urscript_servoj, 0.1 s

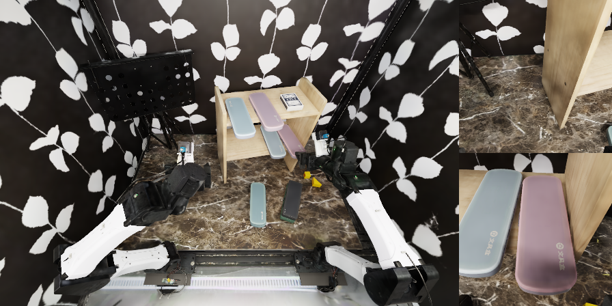R joints 4 61 62 -28 -8 -5, 349 -254 301, 86 21 -46, 24 -97 0, 89. L joints -58 57 85 -67 -48 -31, 215 188 389, 90 -7 -44, -7 -100 1, 88. Camera -138 79 887, 64 -2 -77, -1 -100 1
servoj([0.0782, 1.0673, 1.0792, -0.4908, -0.1464, -0.0834]) # right
rq_move(15) # right
servoj([-1.0049, 1.0017, 1.4850, -1.1631, -0.8299, -0.5460]) # left
rq_move(17) # left

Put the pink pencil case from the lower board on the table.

servoj([-0.0257, 0.9724, 0.8490, -0.3525, -0.2675, -0.1492]) # right
rq_move(8) # right
